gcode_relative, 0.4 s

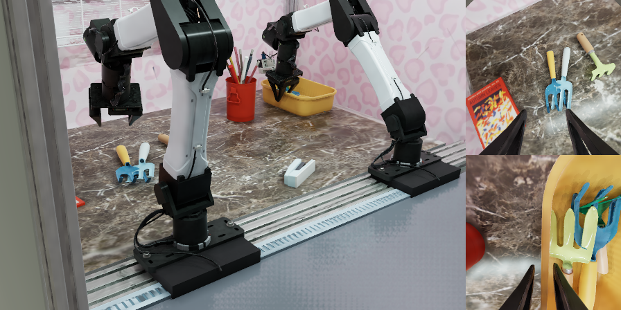R 518 -356 53, 25 -12 -96, 1 -99 12, 29. L 340 284 154, 52 -15 -84, -37 -93 -6, 58. Camera -725 739 562, 74 -54 -40, -59 -81 1

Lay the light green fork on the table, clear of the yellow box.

T1 G91 G1 X-29.8 Y-18.6 Z24.4 A3.3 B1.0 C1.7 S29.3
